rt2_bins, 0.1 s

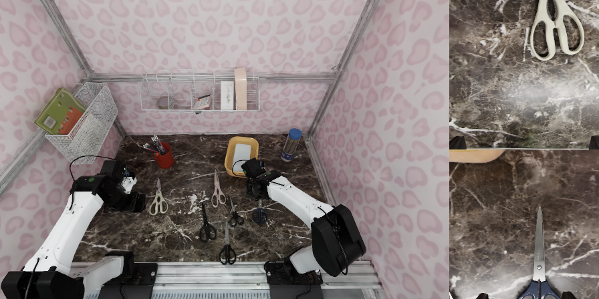R 290 -195 109, 36 -7 -93, -14 -99 2, 47. L 198 304 167, 16 0 -99, 1 -100 0, 85. Camera -113 -59 885, 64 1 -77, 0 -100 -1

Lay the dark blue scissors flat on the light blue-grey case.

0 118 125 123 127 128 129 138 128 128 128 128 128 128 9
